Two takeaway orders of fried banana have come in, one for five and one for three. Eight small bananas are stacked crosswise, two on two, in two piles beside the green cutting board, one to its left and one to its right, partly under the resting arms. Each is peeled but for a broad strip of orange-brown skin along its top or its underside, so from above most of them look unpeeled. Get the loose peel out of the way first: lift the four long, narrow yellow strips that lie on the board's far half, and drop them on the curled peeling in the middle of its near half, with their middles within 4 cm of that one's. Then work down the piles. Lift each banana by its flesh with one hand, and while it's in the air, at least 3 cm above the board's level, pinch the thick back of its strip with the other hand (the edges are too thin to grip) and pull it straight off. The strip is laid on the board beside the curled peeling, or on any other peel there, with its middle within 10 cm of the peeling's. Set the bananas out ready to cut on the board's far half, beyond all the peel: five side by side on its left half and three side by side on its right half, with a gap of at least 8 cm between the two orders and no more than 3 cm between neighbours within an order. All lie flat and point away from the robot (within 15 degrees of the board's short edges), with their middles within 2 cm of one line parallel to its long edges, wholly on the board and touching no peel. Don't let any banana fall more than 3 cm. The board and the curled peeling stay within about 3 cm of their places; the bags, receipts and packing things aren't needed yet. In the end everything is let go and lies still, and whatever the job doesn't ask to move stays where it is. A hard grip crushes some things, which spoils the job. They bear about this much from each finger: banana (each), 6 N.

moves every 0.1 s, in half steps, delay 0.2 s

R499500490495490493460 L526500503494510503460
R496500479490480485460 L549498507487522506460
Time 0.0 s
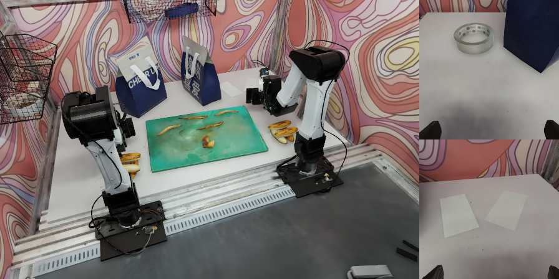C542 R553657505486530594599501514094 L406660448469541586594501534094

R496498467485470478460 L575496511481534510460
R492496461481462473479 L588488516477542512479
R491506467483470477488 L563488515483532509488
R490518462478466474500 L565494512481532510500
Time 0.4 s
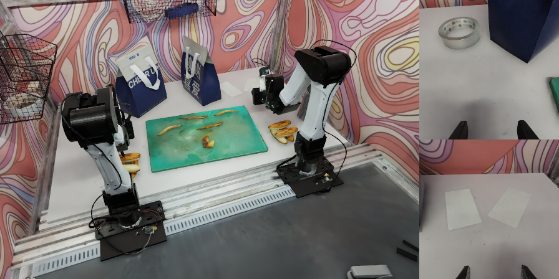C542 R553655502479534592597495524035 L415660448478547586597506522035

R487524458475462472500 L574502508475536511500
R493512468482470478500 L562498508481530510500
R487500470485468478500 L567490511481534510500
R487502467482462476500 L573492510478536510500
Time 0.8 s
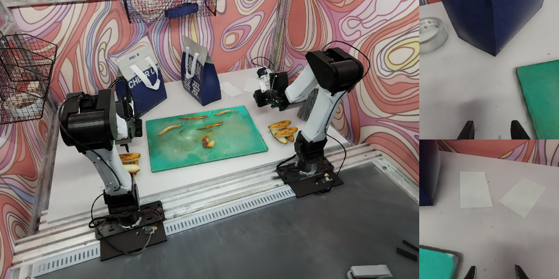C542 R552657496470547583590486541034 L426660451491556583599511503034

R490498473486470480500 L558492508483530509500
R492496470485468478500 L571492509482534508500
R488502461482462476500 L574498504478538510500
R491500467484470479500 L557496505482530508500
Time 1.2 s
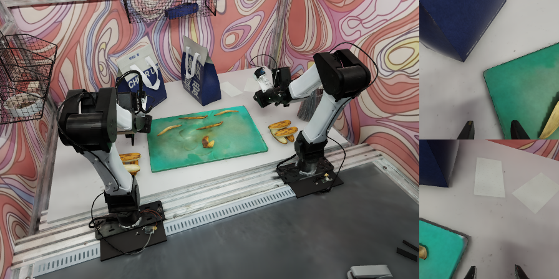C542 R551657492464556574582481554034 L436659452501562578598515487034

R492496465484466479500 L569498508479534509500
R492500458482464476500 L575508502473536510500
R494498466485470482500 L562508501477530508500
R494496462484466479500 L569504501477534508500
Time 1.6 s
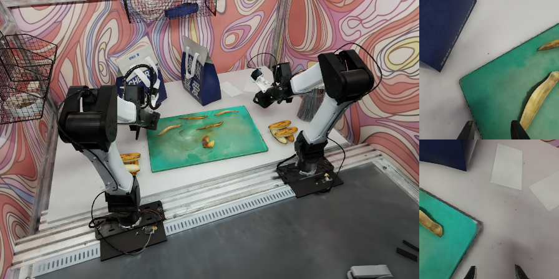C542 R550658488460566564571478567034 L447658454510569572594518470034

R494498455481464477500 L573506498473538510500
R495494465485470482500 L557504501479530509500
R493494459483466481500 L570502499477536508500
R494500450481462477500 L573506494473538510500
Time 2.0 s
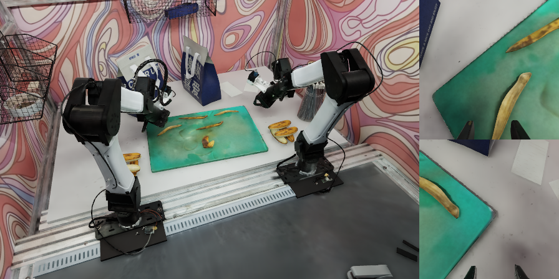C542 R549657485459573554560476577034 L456657456517575564588518455034

R493498459483470481500 L559506497477532508500
R494500455481466480500 L570504494477536508500
R493508448476462477500 L573506489473538510500
R492508454479468481500 L560504493477530508500
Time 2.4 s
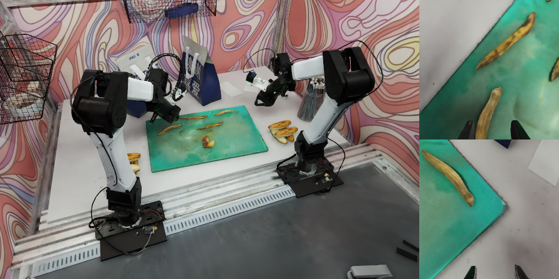C542 R549656481460580545547476585034 L465657457523581554579517441034

R491506451477466480500 L569504492475536507500
R494506443475462476500 L570506487472538509500
R495504453479470481500 L557506489475530507500
R498506451478468478500 L565506484474534508500
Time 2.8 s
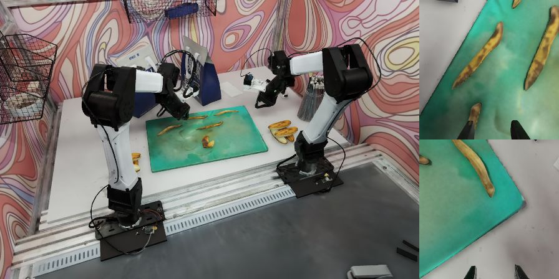C542 R548657476462587532531480593034 L475657460526587542568514428034

R502508448477468475500 L560508477472534509500
R503506455481470477500 L555506485474532508500
R503504455480472479500 L552506482475530507500
R506502457481474480500 L542508476475528507500
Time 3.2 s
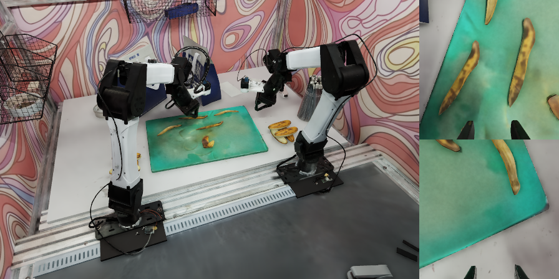C542 R547657472466592521516484597034 L486656462529591531555511417034

R505502459480476482500 L538506478476524505500
R506502462484480484500 L535508479478522506500
R507502465486482485500 L528508475479520504500
R505500471486486488500 L521508475482516503500
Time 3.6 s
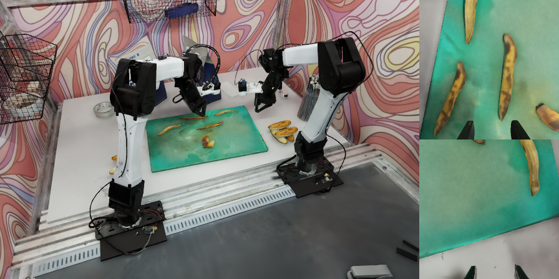C542 R547657469472595512504489599034 L492656462528594521545506411034

R504500470486484488500 L511508476486510501500
R505500468486482485500 L506506478488506500500
R503500463482480483500 L506506482491506499500
R504498461482478483500 L507504483491506499500
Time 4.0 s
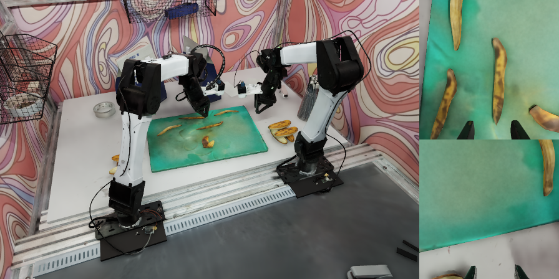C542 R547657467475597507497492600034 L493656461528595517542504409034

R507498465484482484500 L506504485491506499500
R509498468486488488500 L507504488494504499500
R511500474489492491500 L505504491
R508500479490494494500 L503502495
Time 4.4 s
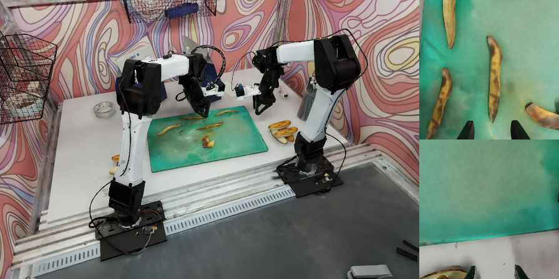C542 R546657464480598503490495599034 L494657460528595514540501409034

R507498481490494494500
R507498481490496494500
R506498482491496495500
R504500486495498497500
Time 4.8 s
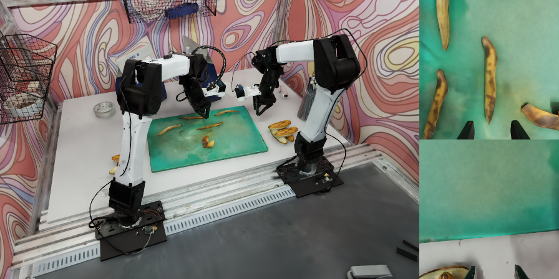C542 R547657464481598501489497599034 L494657459529595513540500408034

R502500492
hold
hold
hold
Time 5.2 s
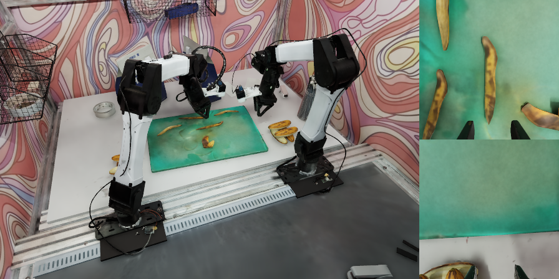C542 R547657462483598498488500599034 L494657459529595513540500408034

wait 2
L510526506
L522550510500496500500
L530576515
L532588516499492502500
